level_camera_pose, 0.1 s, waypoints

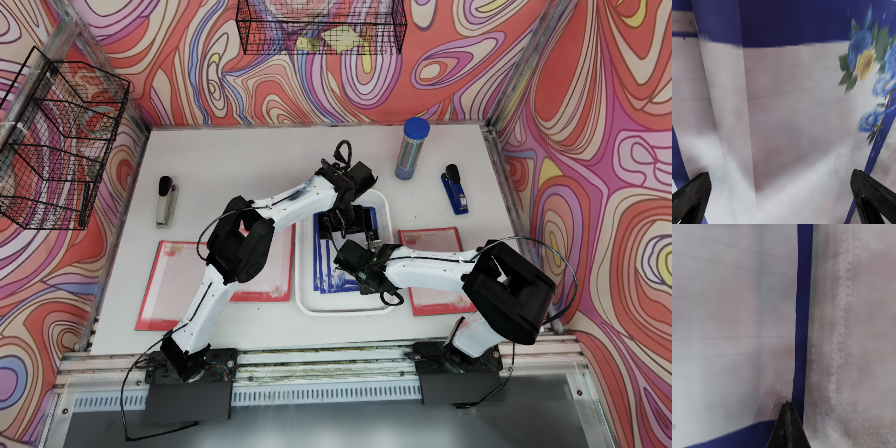R 122 878 329, 15 93 34, 98 -19 10, 0. L 42 869 453, 18 98 1, 98 -18 8, 91. Camera 900, 1 87 49, 100 -1 0
R531720332515593534598481510000 L510717363518598501598482508091

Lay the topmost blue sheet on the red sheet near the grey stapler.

R531722332514594532598482510000 L516719363519598500598481507091
